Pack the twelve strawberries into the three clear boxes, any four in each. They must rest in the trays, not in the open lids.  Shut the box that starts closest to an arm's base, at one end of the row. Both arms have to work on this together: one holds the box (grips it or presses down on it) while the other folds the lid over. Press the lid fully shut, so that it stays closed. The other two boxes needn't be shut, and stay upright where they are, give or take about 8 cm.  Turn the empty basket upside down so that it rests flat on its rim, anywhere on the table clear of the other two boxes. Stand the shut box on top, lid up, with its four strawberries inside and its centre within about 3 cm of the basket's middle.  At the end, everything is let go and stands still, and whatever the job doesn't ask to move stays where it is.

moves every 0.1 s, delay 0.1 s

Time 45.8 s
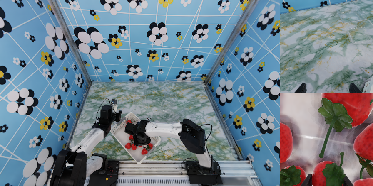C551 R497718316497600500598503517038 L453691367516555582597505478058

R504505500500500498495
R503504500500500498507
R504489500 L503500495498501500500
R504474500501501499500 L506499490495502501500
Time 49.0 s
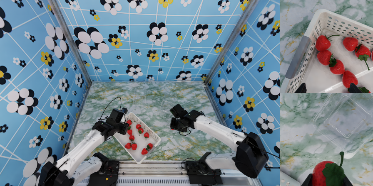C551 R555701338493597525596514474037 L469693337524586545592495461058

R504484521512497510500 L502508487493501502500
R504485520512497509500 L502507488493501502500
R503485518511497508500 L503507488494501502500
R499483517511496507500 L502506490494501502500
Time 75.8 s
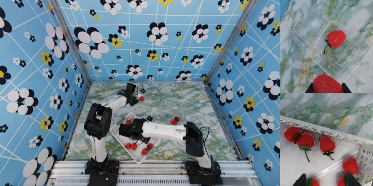C551 R502697323520593532586499449053 L485699398521580556553538424036

R504514504 L502507507
R508527509 L504515515
R508529511 L505517518
R503529515501500504500 L506523521
R499528519501499506500 L506524524
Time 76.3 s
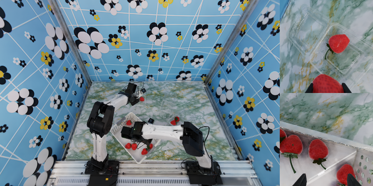C551 R507705323524592531586495449053 L486703402521580556553538424036

R498529519501499505500 L507525529
R497527518501498505500 L507526529
R494522516501498505500 L505524522
R496520513501498504500 L504520516
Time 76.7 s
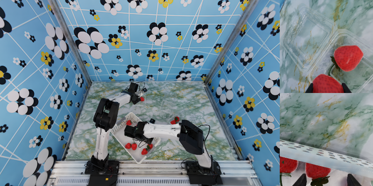C551 R509713326523592531586496448053 L488710409521580556553538424036

R496517511501499503500 L502516509
R498515509 L501513505
R498511508500499501495 L500509502500501500514
R499508506500499500495 L499507501500501500511
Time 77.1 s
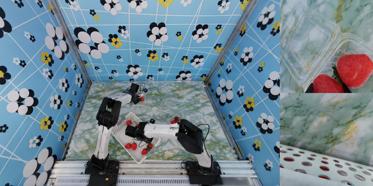C551 R508718328520593532586499449053 L490715413521580556553539425038

R500506505500499500494 L499507500499500500506
R500505505500499500494 L498508499
R500505505500499500494 L498508499
R501505505500499500494 L498508499
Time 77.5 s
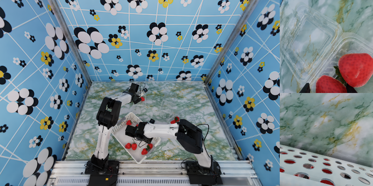C551 R508718329519593533586500449045 L490715413522580557553539425048

R501505504499499500494 L498507499
R501504502499499500494 L499505499
R500502501500499500494 L499502499
R499501500500500500494
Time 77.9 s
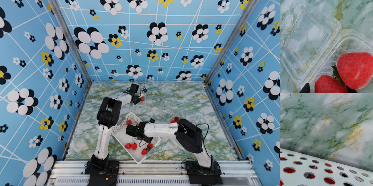C551 R508719330519593533586500450038 L489717413521580556553538424048

R500500500500500500494
R499500499500500500494
R499500500500500500495
R500500499500500500507
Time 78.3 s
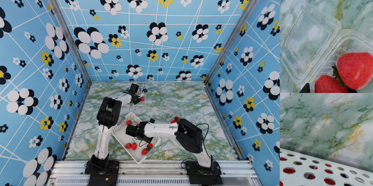C551 R508719330519593533586500450036 L489717413521580556553538424048

R496480492 L499482495499502502500
R492460485 L498463491499504503500
R490448483498500501500 L497457484498507506500
R490443480497499502500 L497450480500510507500
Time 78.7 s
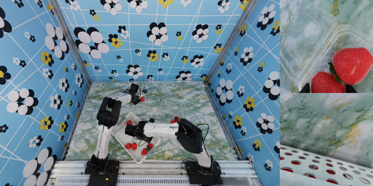C551 R506715329520592533587499450036 L489716411520583553551537422048

R496445479496499501500 L497452478501512508500
R503443479494499502500 L496459469499515510500
R506440479492498504500 L495467460497518513500
R508451483493498504500 L496478463497515511500
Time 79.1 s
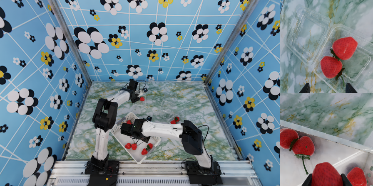C551 R503704326519593532588498452036 L487706408520583552541541419048

R520461492493497504500 L494480460496515513500
R532472500492496503500 L495481457496517514500
R531479501493496503500 L497483462496515512500
R533482507493497504500 L496481463497514512500
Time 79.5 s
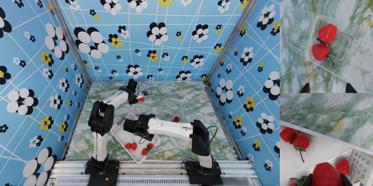C551 R508694325517595526589497455036 L485700397518587545522541412048

R532486508493495506500 L494481464497514512500
R534489510493494506500 L493483461496514513500
R534489513494494507500 L492485459496515514500
R532489514495494508500 L492487457497516514500
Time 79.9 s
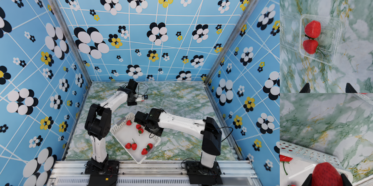C551 R522693329517597520590494456036 L484696389515590541507541409048

R530491513495493508500 L491490457496516514500
R530494513495493508500 L490492457496515514505
R530496514495492509500 L490493458497515514505
R529498513495492509500 L490495457497515514500
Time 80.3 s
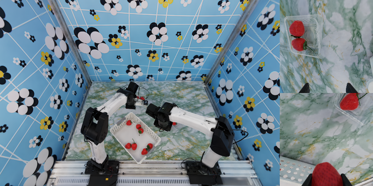C551 R535693335514598514591493458036 L482694379511592537489538408050

R528499514496492509500 L489495457497515514500
R527500514496491509500 L489495458497516514500
R526500514496491509500 L488496459497515514500
R527500515497491509500 L488498458496515515505
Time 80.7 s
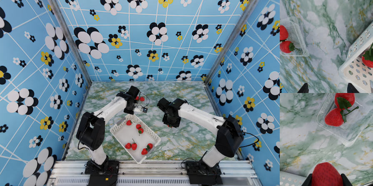C551 R548696340511599508592493461036 L481694369506594533471533410052

R526500515497491509500 L488499459496515514505
R524500514498491508500 L488500460496514514500
R513497510499492508500 L488499469497511511500
R509497508500492507500 L489500473498509510500
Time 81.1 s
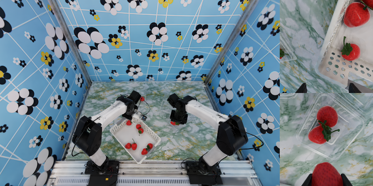C551 R560699346508600503593493464036 L479695359500595530455527415056

R508498507500493507500 L490500476498508509500
R508499507499495506500 L491501476498508509500
R508499506499496506500 L491499478498507508500
R504499505500496506500 L491499480499506507500
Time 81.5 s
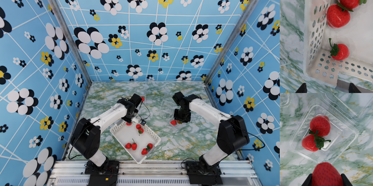C551 R565700348505600501595495468036 L478696354497596528448523418056

R502499505500496505500 L491498482499505506500
R501499504500497505500 L492498482499505506500
R501500504499497505500 L492498483499504506500
R501499504500498505500 L492498483499504506500
